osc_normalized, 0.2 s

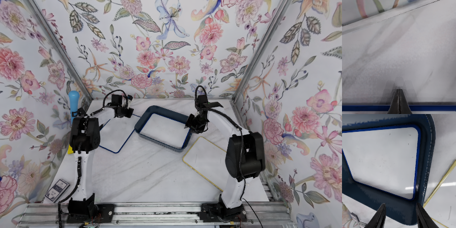R 388 -166 121, 17 37 -91, -39 -82 -41, 41. L 611 228 15, 61 -26 -75, -40 -91 -1, 0. Camera -62 -58 794, 64 -1 -77, -1 -100 0

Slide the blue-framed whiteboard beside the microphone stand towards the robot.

[0.000, 0.000, 0.000, 0.000, 0.000, 0.000, 0.13, -0.119, 0.046, 0.008, 0.026, 0.077, -0.003, 1.00]
